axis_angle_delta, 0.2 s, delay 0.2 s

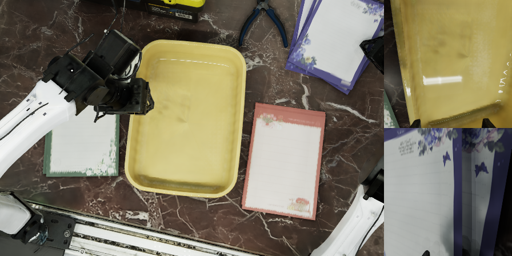R 571 -373 30, 50 44 -75, -21 -78 -59, 25. L 291 106 148, 11 -35 -93, 11 -93 36, 45. Camera 74 -53 1078, 20 4 -98, 21 -98 0

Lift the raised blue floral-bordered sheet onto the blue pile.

right position: -2.3 -0.4 5.2; rotation: -0.72 0.66 0.23 2.9; gripper: 3.0
left position: 0.0 0.0 0.0; gripper: 4.6
